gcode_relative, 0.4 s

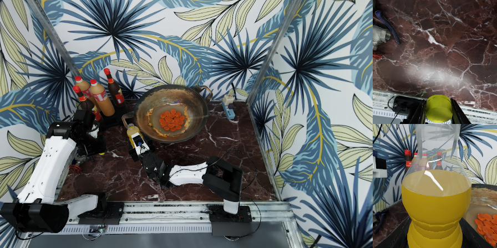R 256 144 255, 83 55 4, 55 -83 3, 58. L 207 301 214, 19 -2 -98, 31 -95 8, 30. Camera -128 -67 902, 59 -2 -81, 2 -100 4

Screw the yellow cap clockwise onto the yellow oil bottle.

T1 G91 G1 X-1.3 Y4.1 Z-47.3 A-1.2 B-1.4 C-0.2 S17.3
T2 G91 G1 X11.2 Y-25.6 Z13.2 A-0.7 B0.3 C2.3 S0.0
